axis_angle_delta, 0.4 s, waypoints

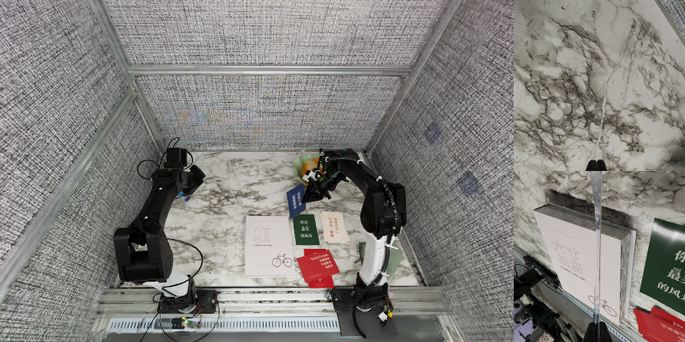R 332 -133 142, -25 65 -72, -9 -76 -65, 1. L 404 290 184, 56 -20 -81, 50 -69 52, 0. Camera -128 68 889, 64 -1 -77, -1 -100 0

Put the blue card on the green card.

right position: -2.1 -1.6 0.5; rotation: 0.86 -0.47 0.19 6.0; gripper: 0.0
left position: -2.4 5.0 5.4; rotation: 0.61 -0.66 0.44 9.5
